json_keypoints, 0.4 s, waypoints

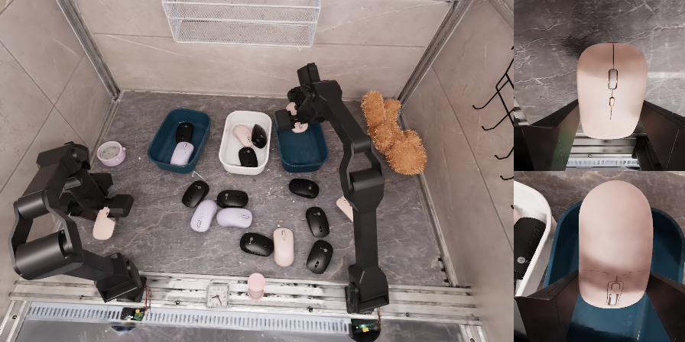R 527 -148 106, 39 13 -91, 32 -95 0, 54. L 171 405 66, -18 -1 -98, 1 -100 1, 51. Camera -111 -24 821, 52 1 -85, 4 -100 2
{"right": {"points": [480.4, -163.2, 215.3, 515.4, -112.5, 105.8, 538.8, -183.0, 105.9]}, "left": {"points": [192.4, 406.3, 184.5, 171.0, 369.9, 66.7, 170.4, 441.0, 66.3]}}

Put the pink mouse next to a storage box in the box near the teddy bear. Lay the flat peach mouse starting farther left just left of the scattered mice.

{"right": {"points": [481.3, -162.9, 192.7, 518.4, -119.3, 83.2, 537.3, -175.8, 83.3]}, "left": {"points": [192.8, 405.8, 173.3, 170.7, 375.2, 55.5, 170.7, 434.9, 55.1]}}
